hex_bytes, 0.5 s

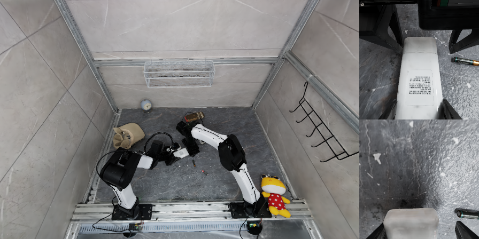R 62 869 442, 3 100 -3, 42 -4 -91, 79. L -24 872 413, 74 57 34, 42 0 -91, 53. Camera 907, -1 78 63, 100 1 0

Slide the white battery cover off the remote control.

7FD80F8BC80D7FC81530E7C480082B811817818962
